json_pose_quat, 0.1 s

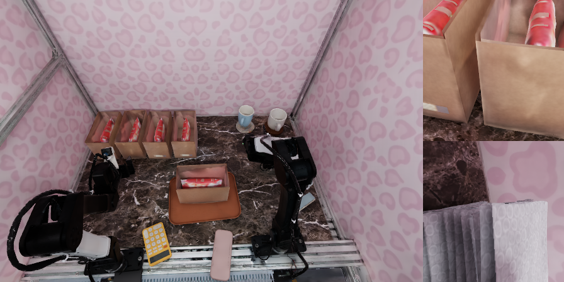R 323 -417 84, 2 -88 -47, -19 -47 86, 53. L 380 330 112, 93 10 -36, 11 -99 1, 94. Camera -137 -26 881, 61 -7 -79, -10 -100 1
{"right": {"position": [0.323, -0.417, 0.084], "rotation": [0.510, 0.855, -0.078, 0.059], "gripper": 0.053}, "left": {"position": [0.380, 0.330, 0.112], "rotation": [0.028, -0.822, -0.049, -0.567], "gripper": 0.094}}

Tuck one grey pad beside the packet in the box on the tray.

{"right": {"position": [0.306, -0.441, 0.093], "rotation": [0.520, 0.850, -0.072, 0.049], "gripper": 0.054}}
